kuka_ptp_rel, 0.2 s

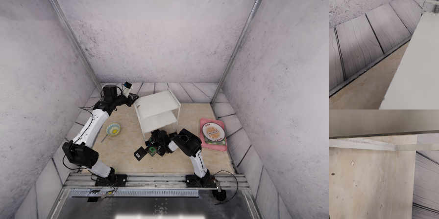R joints 46 120 45 54 0 -81, 347 54 42, 65 67 -36, 36 14 92, 50. L joints -10 93 97 -29 31 13, 450 143 372, 69 -63 -35, -68 -74 0, 12. Camera -129 -63 893, 66 1 -75, 1 -100 0

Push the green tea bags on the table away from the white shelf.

R: PTP_REL {A1 0.42, A2 -1.50, A3 -2.16, A4 -1.19, A5 0.79, A6 0.33}
L: GRIP(12.1)
